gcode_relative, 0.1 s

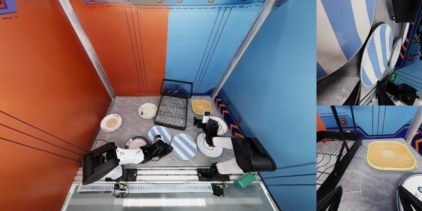R 389 -304 98, 94 -2 -34, -3 -100 -2, 95. L 151 -29 50, 29 -73 -62, 21 -58 79, 29. Camera -56 58 795, 65 0 -76, 0 -100 0

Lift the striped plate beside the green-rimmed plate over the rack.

T2 G91 G1 X0.2 Y0.0 Z0.6 A0.0 B0.0 C0.0 S28.4
